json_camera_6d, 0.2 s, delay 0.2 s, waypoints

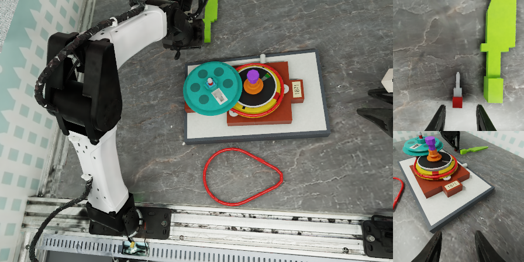R 347 -56 593, -61 -30 73, 57 -81 15, 41. L -18 -248 819, 19 -9 98, 98 -1 -19, 33. Camera 712, -20 -31 -93
{"right": {"position": [0.347, -0.056, 0.593], "rotation": [-0.546, -0.505, -0.668, 0.569, -0.809, 0.146], "gripper": 0.041}, "left": {"position": [-0.018, -0.248, 0.819], "rotation": [-0.025, -0.996, -0.085, 0.981, -0.008, -0.191], "gripper": 0.033}}

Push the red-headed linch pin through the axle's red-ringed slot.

{"right": {"position": [0.347, -0.056, 0.593], "rotation": [-0.542, -0.514, -0.665, 0.575, -0.804, 0.152], "gripper": 0.041}, "left": {"position": [-0.017, -0.248, 0.834], "rotation": [-0.024, -0.997, -0.075, 0.980, -0.008, -0.200], "gripper": 0.033}}
